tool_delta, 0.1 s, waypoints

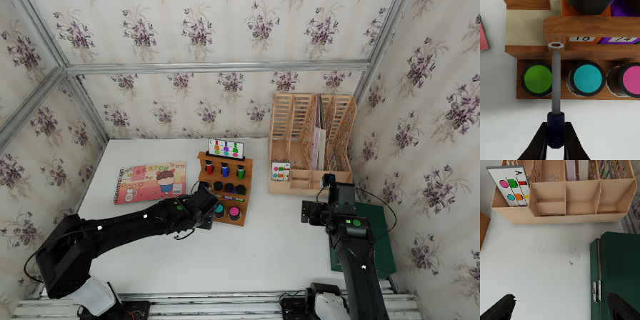R 250 696 382, 5 78 62, 100 1 -8, 88. L -132 791 411, 9 86 50, 98 0 -19, 15. Camera 873, 0 76 65, 100 0 0

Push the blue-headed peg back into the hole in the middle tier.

R501500500500500500501 L505500505500500500485
